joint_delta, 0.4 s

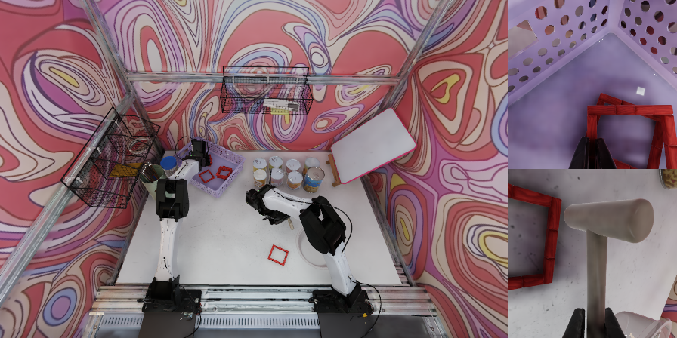R joints 44 124 91 -74 35 32, 316 -135 55, 23 -58 -78, 21 -75 62, 12. L joints -4 147 121 -22 -16 -16, 647 310 37, 66 24 -71, 32 -95 -2, 7. Camera -101 17 896, 63 0 -78, 0 -100 1

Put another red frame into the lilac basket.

R502500496503497505488 L502500501510507505493
